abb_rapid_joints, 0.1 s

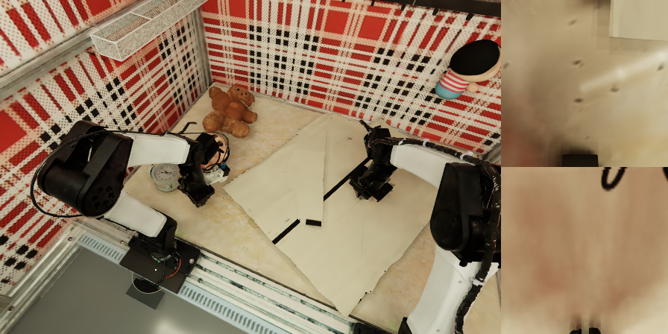R joints 20 120 85 -50 2 47, 385 -168 25, 9 -1 -100, -46 -89 -3, 7. L joints -3 78 32 -46 -1 22, 173 294 14, -3 0 -100, -43 -90 1, 17. Camera -116 -7 700, 55 24 -80, 40 -92 0
T_ROB_R: MoveAbsJ [20.4,119.9,85.1,-50.3,2.2,47.4], vmax, fine, tool0;
T_ROB_R: g_MoveTo 7.0;
T_ROB_L: MoveAbsJ [-3.3,77.6,32.3,-45.8,-0.7,21.8], vmax, fine, tool0;
T_ROB_L: g_MoveTo 17.0;

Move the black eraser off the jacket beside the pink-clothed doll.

T_ROB_R: MoveAbsJ [21.1,118.3,84.8,-56.6,0.0,51.7], vmax, fine, tool0;
T_ROB_R: g_MoveTo 0.0;
T_ROB_L: MoveAbsJ [-3.3,76.8,32.7,-46.1,-0.8,21.8], vmax, fine, tool0;
T_ROB_L: g_MoveTo 1.9;
